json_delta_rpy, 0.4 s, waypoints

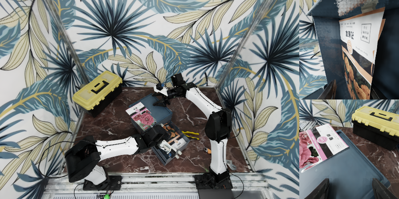R 415 18 236, -3 89 -45, 100 6 4, 71. L 219 -56 129, 44 -64 -63, -38 50 -78, 46. Camera -114 62 894, 63 -2 -78, -1 -100 1

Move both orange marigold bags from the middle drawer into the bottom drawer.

{"right": {"position": {"x": 4.1, "y": -1.7, "z": -14.7}, "rotation": {"roll": -1.5, "pitch": 2.2, "yaw": -1.0}}, "left": {"position": {"x": 0.1, "y": -0.4, "z": 15.2}, "rotation": {"roll": -3.9, "pitch": -4.7, "yaw": 1.9}, "grip": 0.18}}
